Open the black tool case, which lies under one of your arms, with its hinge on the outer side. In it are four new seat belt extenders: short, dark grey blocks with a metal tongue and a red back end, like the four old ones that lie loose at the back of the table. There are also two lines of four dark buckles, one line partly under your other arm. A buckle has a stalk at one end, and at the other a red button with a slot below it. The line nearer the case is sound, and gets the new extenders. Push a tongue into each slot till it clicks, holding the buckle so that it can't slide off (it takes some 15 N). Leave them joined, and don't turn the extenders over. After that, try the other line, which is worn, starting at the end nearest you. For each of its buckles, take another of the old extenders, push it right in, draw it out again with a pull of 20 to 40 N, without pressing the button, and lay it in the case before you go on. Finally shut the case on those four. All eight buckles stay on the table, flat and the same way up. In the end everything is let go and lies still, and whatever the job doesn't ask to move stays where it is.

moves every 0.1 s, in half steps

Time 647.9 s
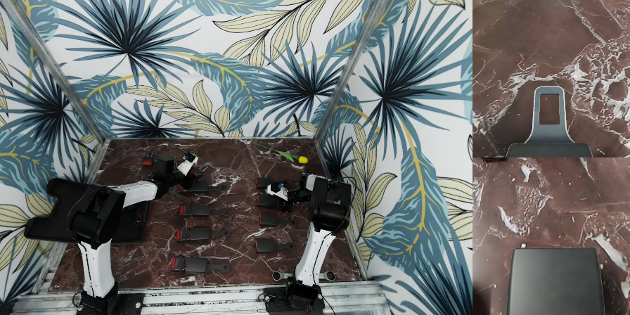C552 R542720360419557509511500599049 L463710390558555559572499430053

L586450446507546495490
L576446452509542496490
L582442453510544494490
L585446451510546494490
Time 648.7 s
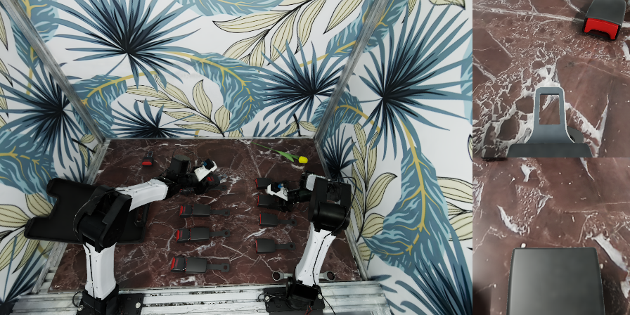C552 R542720360419557509511500599049 L485705377577553536542501409053

L578484444500544498490
L580490438498546498490
L570490446497542497490
L573492441497546497490
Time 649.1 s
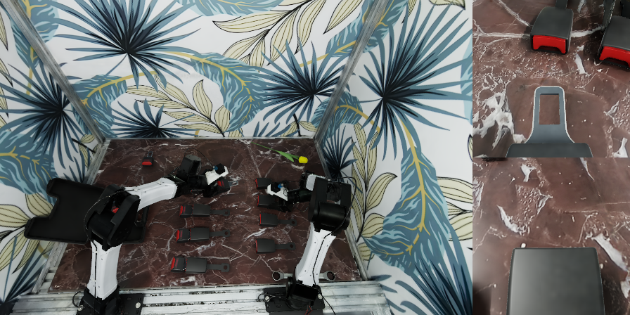C552 R542720360419557509511500599049 L496705371582553522525501403053

L573496441497552497490
L568522445498552498490
L557542449496550499490
L539554453494544499490
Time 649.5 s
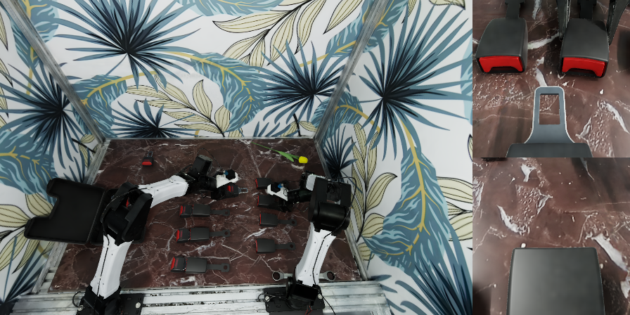C552 R542720360419557509511500599049 L505711367584554505504502400053

L525532463494532499490
L524516468497524495490
L527500473499518494490
L534496477500516492490
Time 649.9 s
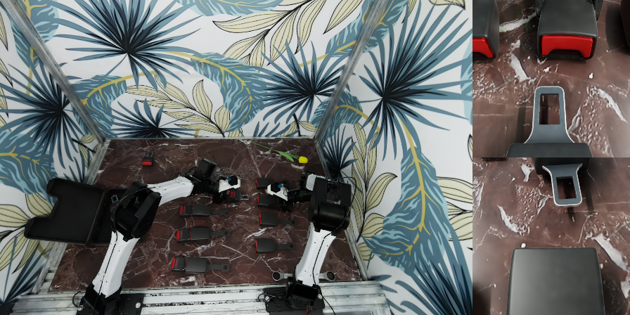C552 R542720360419557509511500599049 L507718365583556497497500400053

L527494479497512493490
L527494481498512491490
L524490485500510492490
L526492485500508492490
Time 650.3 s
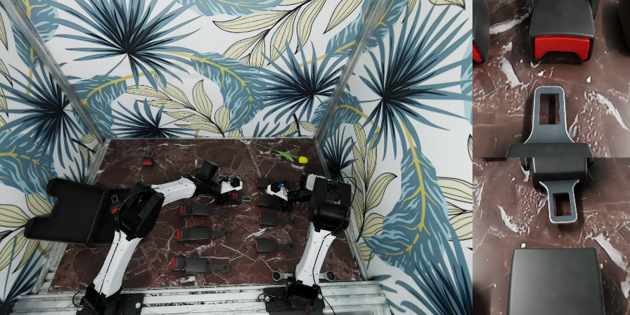C552 R542720360419557509511500599049 L509720364583555496495501400053

L526496483497508493490
L527498481497508495490
L527502481495506497490
L522502482494506499490
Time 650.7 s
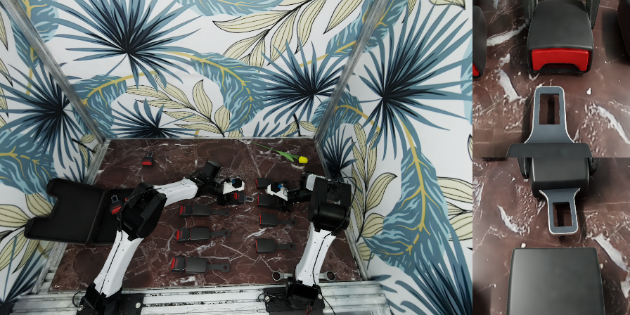C552 R542720360419557509511500599049 L512720364585553496493503400053

L516504483494506499490
L512502484494504501490
L508502483494504501490
L507504485494504501490
L508502483494504501490
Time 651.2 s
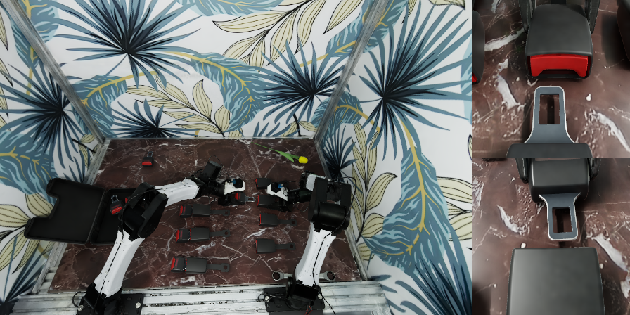C552 R542720360419557509511500599049 L513720364585553495493503400053

L505504485494504501490
L503504486494504501490
L500502490
L499502494
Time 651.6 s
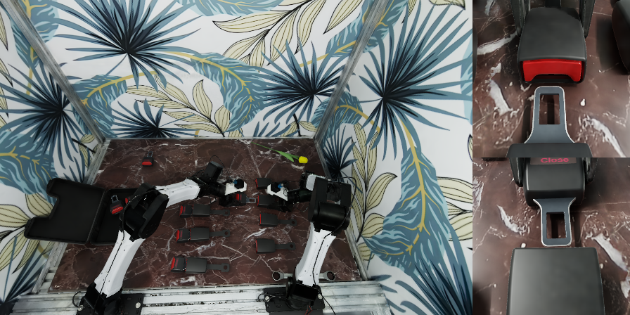C552 R542720360419557509511500599049 L514720363585553494492501400053

L497502493
L499502496
L498502498
hold
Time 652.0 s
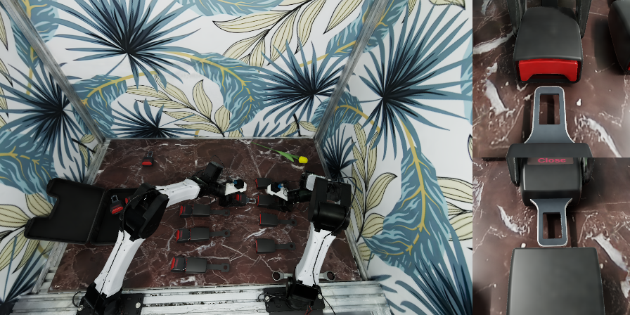C552 R542720360419557509511500599049 L514720362585553493491500400053

hold
L502504498499500504490
L507506495499500506490
L515506497
L521506497
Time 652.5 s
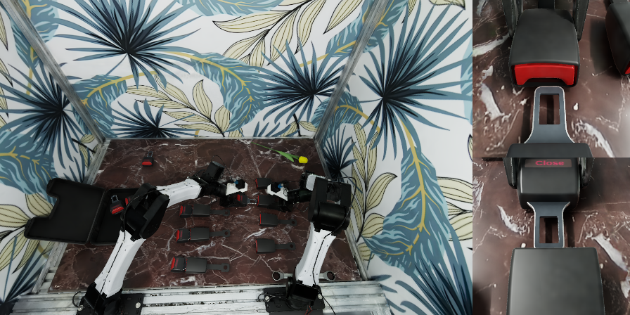C552 R542720360419557509511500599049 L516720361584553491490499401053

L525504499
L524502501502496500490
L526500504
L526496504501498496490
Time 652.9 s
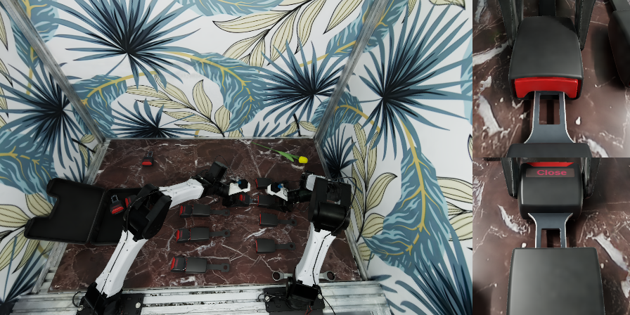C552 R542720360419558509511500599049 L518720362584553491490498400053

R492498498499500504490 L531492497503502495490
R486496497499498506490 L530486492506504493490
R477494495496498509490 L537478482508508490490
R467492491495496513490 L545468473509512486490
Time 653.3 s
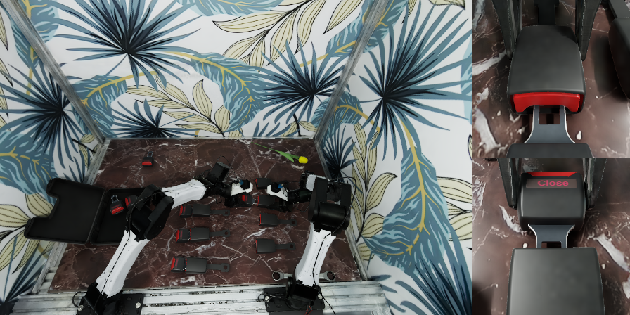C552 R542720360419557509511500599049 L520720361585552491490499401053

R455492490494496517490 L562458463513516480490
R445490488491494521490 L576446454516520475490
R440490476489496522490 L580446438514520474490
R435490463486498524490 L583446422512520476490
R443490479489490520490 L574450437511526478490
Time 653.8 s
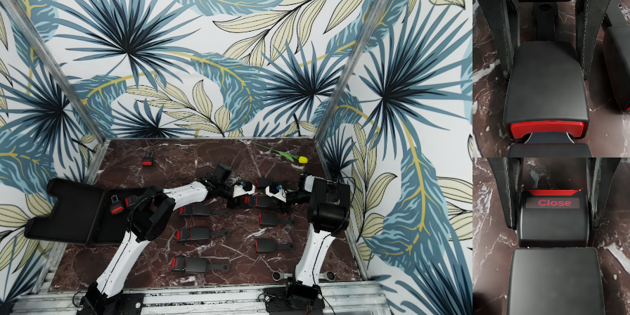C552 R540720358418557509510500599049 L523720359585551490489500401053

R451490497492482519490 L568448454515534479490
R451490491489490520490 L567444449513524478490
R449492480487504520490 L565442441512512476490
R446490478489496522490 L560446435511522478490
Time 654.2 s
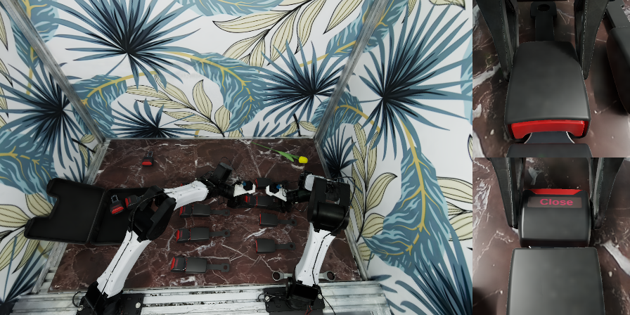C552 R540720359419558508510500600049 L523720360586551490488500401053

R446490486491482523490 L560450442513536480490
R448492494491486521490 L562448452512528482490
R450494495492496519490 L564446453513516480490
R461498491493502515490 L542460460507510485490
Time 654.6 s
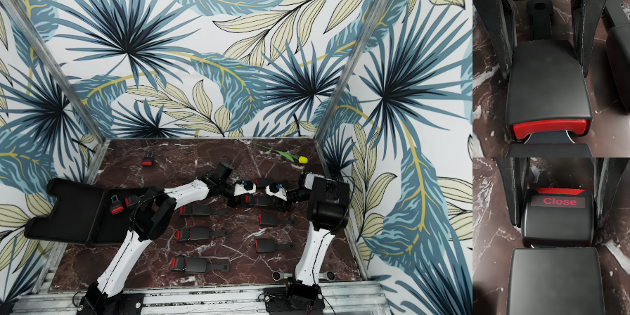C552 R540720359419558506507500600049 L524720361585551489487500401053

R473500494495502511490 L525472471506506491490
R480502498496500507490 L515480479503502497490
R486502499497500505490 L505488485502500500490
R488504499497500505490 L505488485
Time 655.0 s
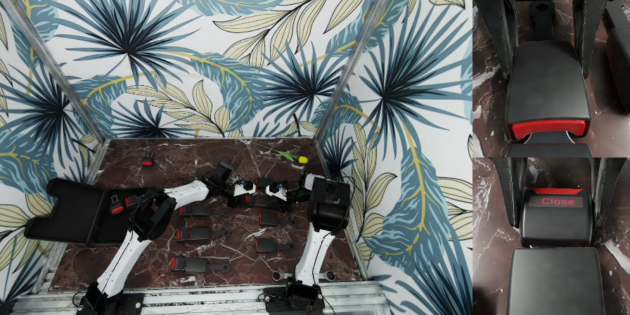C552 R540720359419558507508500600049 L524720360585551489487500401053

R494504501497502503490 L500492492500498502490
R500504502500502502490 L495496497499496504490
R503504503500504502490 L491500502499494506490
R507504506 L488502506499492506490
R511504507500504500490 L486504509498492508490
R513504507500504498490 L483506513498490508490
R515504507 L478510518496488509490
R517506508501506496490 L477510519496488509490
R517506508501506496490 L478510518496488509490
R515506507 L480510514496488509490
R513506507 L482510514498490510490
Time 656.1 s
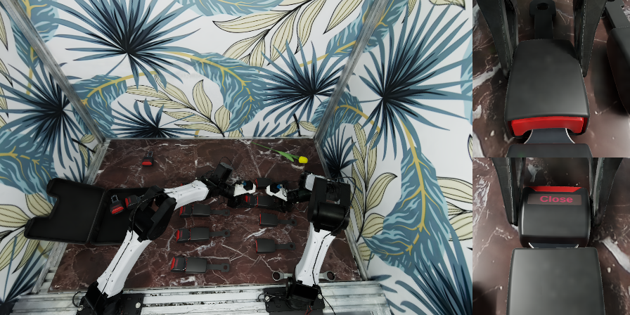C552 R541720359419558507509500600049 L524720360585551489488500401053

R512506509 L480510514498490510490
R512504509 L480510514498490510490
R510504508 L483510513498490510490
R508502508 L483508513498490508490
R509502506 L483508511498492508490
